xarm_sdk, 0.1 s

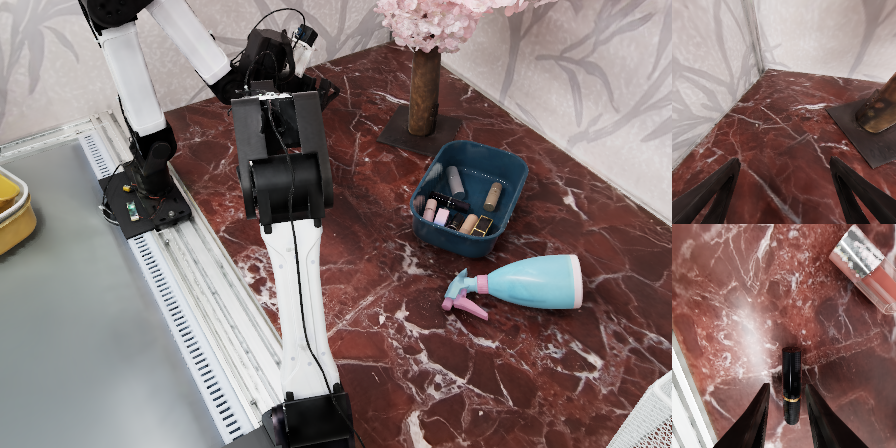R 161 145 26, 5 27 -96, 98 -20 0, 39. L 379 352 90, 86 30 -40, 32 -95 -2, 93. Camera -127 -553 738, 36 59 -72, 85 -52 0
right.set_servo_cartesian([160.6, 144.6, 26.5, -179.7, -15.8, 78.4])
right.set_gripper_position(358)
left.set_servo_cartesian([378.9, 352.5, 89.7, -176.5, -66.2, 15.4])
left.set_gripper_position(850)

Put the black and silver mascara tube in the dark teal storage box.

right.set_servo_cartesian([164.0, 147.4, 9.4, -180.1, -15.8, 76.9])
right.set_gripper_position(364)
left.set_servo_cartesian([378.9, 352.8, 90.0, -176.3, -66.3, 15.3])
